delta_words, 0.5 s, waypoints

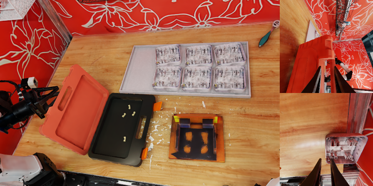R 329 645 262, 1 100 -1, 94 -1 -34, 24. L -423 510 434, 83 13 54, 19 -98 -5, 32. Camera 705, -21 79 58, 97 26 0

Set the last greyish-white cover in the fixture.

R down 1 near 4 ccw 2 tipleft 1 open 1 L right 0 tipaway 0 open 1
